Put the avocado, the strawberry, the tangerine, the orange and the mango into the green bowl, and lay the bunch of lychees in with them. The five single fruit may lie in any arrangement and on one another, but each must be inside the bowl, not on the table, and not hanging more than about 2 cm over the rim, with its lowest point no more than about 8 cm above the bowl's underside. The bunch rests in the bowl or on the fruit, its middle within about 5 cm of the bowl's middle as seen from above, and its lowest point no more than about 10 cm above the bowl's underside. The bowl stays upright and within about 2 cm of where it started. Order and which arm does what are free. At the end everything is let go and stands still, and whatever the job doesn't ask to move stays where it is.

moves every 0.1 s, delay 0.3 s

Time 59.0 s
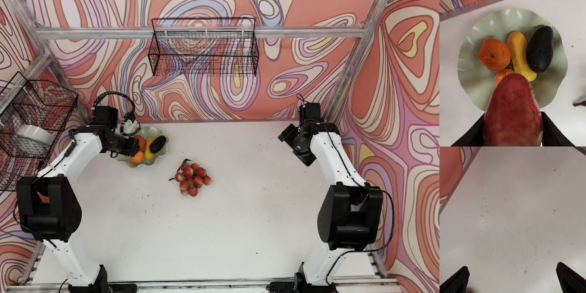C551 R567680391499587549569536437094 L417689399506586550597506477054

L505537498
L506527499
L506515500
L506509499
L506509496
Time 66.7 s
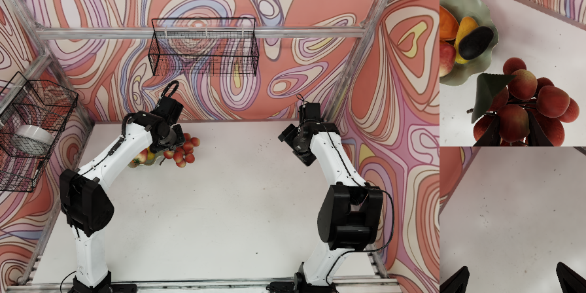C551 R567680391499587549569536437094 L457672397499586551589478540027

L485486501503485498490
L489487500503490500490
L491488500503493501490
L493487501503495501490
L493487501503495502490
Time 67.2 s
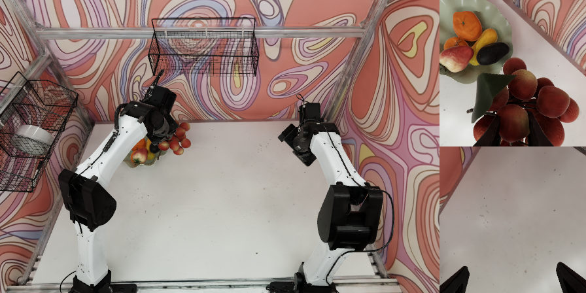C551 R567680391499587549569536437094 L452668400493585552576471558027

L493487501503496502490
L494489501503497502490
L496494500
L498496499
L499496500
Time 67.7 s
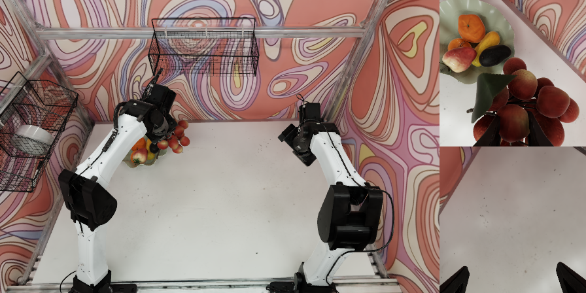C551 R567680391499587549569536437094 L451667400491585552574471561027

L500496500
L501496500
L501496500
L501497499
L500498499
